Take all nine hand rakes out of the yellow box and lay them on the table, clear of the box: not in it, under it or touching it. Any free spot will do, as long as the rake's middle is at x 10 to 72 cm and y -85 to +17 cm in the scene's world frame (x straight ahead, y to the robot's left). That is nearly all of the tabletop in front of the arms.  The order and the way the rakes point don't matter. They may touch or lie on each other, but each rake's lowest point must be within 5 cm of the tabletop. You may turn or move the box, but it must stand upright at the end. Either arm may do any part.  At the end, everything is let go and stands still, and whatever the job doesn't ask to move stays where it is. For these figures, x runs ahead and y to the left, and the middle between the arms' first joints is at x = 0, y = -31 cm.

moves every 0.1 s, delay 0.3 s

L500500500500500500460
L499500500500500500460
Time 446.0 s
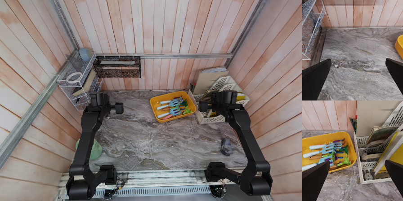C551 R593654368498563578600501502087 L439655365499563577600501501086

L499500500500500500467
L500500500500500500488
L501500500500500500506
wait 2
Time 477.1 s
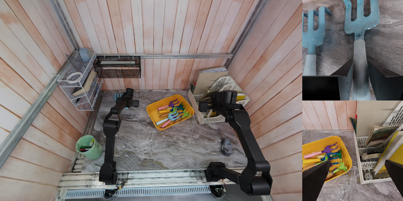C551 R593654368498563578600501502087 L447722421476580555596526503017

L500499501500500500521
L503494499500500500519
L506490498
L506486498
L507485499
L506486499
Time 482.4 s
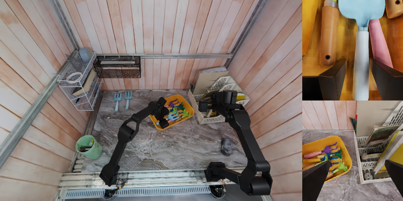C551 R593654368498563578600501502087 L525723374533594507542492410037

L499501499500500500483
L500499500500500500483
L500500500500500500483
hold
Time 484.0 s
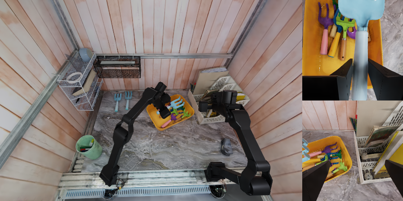C551 R593654368498563578600501502087 L526682374542589517541498409018

L498500501500499500490
L492503504500497500490
L482506509500494500490
L473511513498490501490
L464515516497487501490
L457518516497485501490
L450520515498483501490
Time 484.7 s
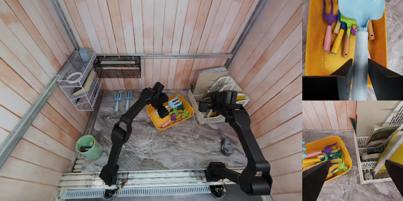C551 R593654368498563578600501502087 L519684377540589520548498412018

L444523512497482501490
L439526507497480501490
L436528502497479501490
L435529497497478500490
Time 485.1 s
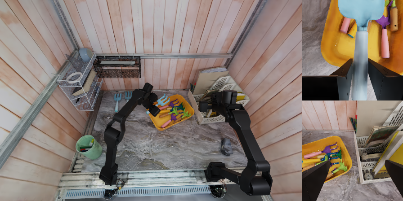C551 R593654368498563578600501502087 L499692383534591525567495426018

L435530490496478500490
L437530484496478500490
L440530479497479500490
L446530475497480500490
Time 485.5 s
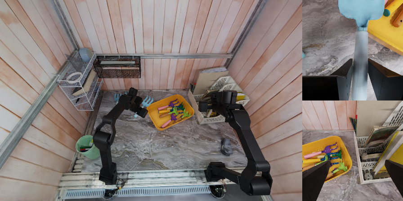C551 R593654368498563578600501502087 L473703381525592530586493450018

L451529471497480500490
L457527470497482500490
L463523471498484500490
L471520473498486500490
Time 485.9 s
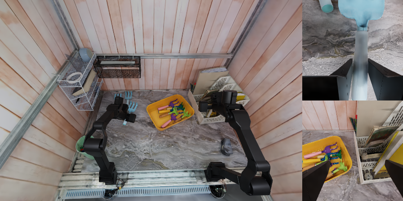C551 R593654368498563578600501502087 L450714371515594532597492477018

L478517476498488500490
L485512482499491500490
L491507490500495500490
L497503496
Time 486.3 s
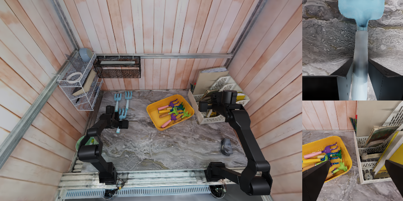C551 R593654368498563578600501502087 L438722360509594532600492497018

hold
hold
hold
hold
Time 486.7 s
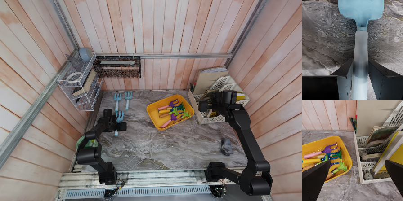C551 R593654368498563578600501502087 L436723357507594533600492502018

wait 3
L501500500500501500520
L500499500500500500520
L500494500499500500518
L501487502
L502483502
L502482502
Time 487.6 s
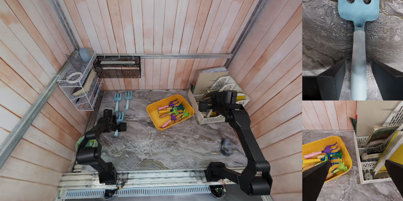C551 R593654368498563578600501502087 L436723357507595531600492502038

L501483502
L502484502
L502484501
L501485502
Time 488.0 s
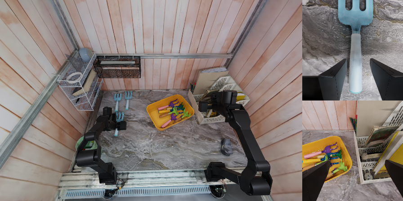C551 R593654368498563578600501502087 L436717357508595531600492501037

L501491502
L500496502
hold
L500498501
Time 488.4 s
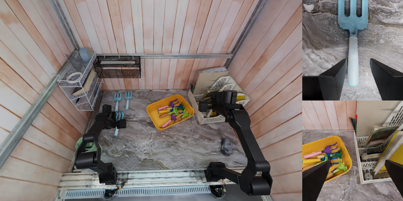C551 R593654368498563578600501502087 L437712358508595531600492501037

L500498501
hold
L504498504501502500500
L514494514503509500500
L530490527504519500500
L547487537505527500500
L563486541507534499500
